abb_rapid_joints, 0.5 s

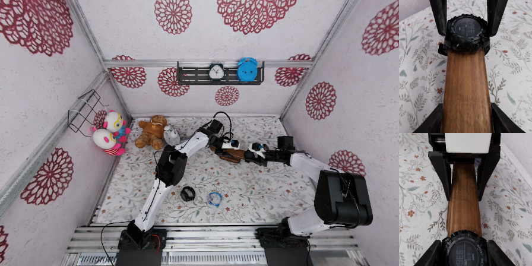R joints -7 93 52 -18 -50 -69, 363 -217 110, 42 72 -55, 91 -33 26, 53. L joints -36 144 122 -38 44 67, 404 -129 75, -11 -78 -62, -91 32 -25, 51. Camera -58 59 799, 64 -1 -77, -1 -100 0
T_ROB_R: MoveAbsJ [-6.8,93.0,51.6,-17.9,-50.1,-69.4], vmax, fine, tool0;
T_ROB_R: g_MoveTo 53.1;
T_ROB_L: MoveAbsJ [-35.6,143.9,122.2,-37.7,44.3,67.2], vmax, fine, tool0;
T_ROB_L: g_MoveTo 50.6;

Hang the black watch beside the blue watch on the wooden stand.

T_ROB_R: MoveAbsJ [-5.1,93.3,50.5,-13.3,-48.6,-66.9], vmax, fine, tool0;
T_ROB_R: g_MoveTo 40.1;
T_ROB_L: MoveAbsJ [-35.7,144.9,124.3,-39.3,44.0,68.2], vmax, fine, tool0;
T_ROB_L: g_MoveTo 38.0;
